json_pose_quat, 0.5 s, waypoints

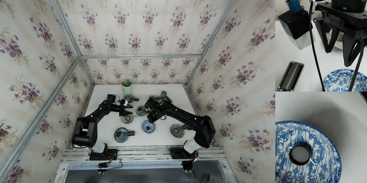R 224 -73 136, 9 12 -99, 56 -83 -5, 49. L 273 96 206, -6 -99 -16, -100 5 2, 47. Camera -122 58 896, 65 -2 -76, -2 -100 1
{"right": {"position": [0.224, -0.073, 0.136], "rotation": [0.043, -0.954, -0.291, -0.062], "gripper": 0.049}, "left": {"position": [0.273, 0.096, 0.206], "rotation": [0.475, 0.528, -0.549, 0.440], "gripper": 0.047}}

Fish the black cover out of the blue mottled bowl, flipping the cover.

{"right": {"position": [0.192, -0.055, 0.122], "rotation": [-0.003, -0.960, -0.281, 0.004], "gripper": 0.050}, "left": {"position": [0.273, 0.096, 0.205], "rotation": [0.473, 0.529, -0.550, 0.441], "gripper": 0.046}}
